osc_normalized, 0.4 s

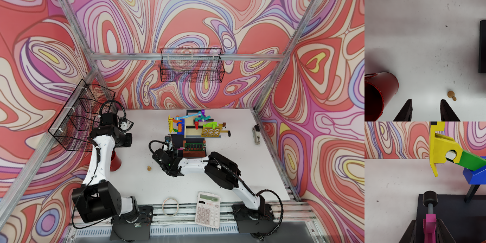R 365 128 99, 97 -1 -26, -1 -100 0, 23. L 309 347 200, 40 -5 -91, -1 -100 5, 32. Camera -123 65 890, 64 -2 -77, -2 -100 1

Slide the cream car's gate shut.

[-0.063, 0.003, 0.017, -0.003, -0.005, 0.000, 0.49, 0.000, 0.000, 0.000, 0.000, 0.000, 0.000, 0.27]
